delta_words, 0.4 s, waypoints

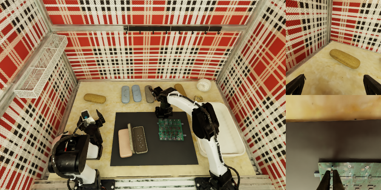R 140 860 510, 0 100 -1, 100 0 0, 4. L -299 758 470, -42 7 90, 90 -8 43, 92. Camera 895, 1 77 64, 100 -1 0

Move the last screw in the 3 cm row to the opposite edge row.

R right 1 down 3 tipaway 0 close 4 L right 0
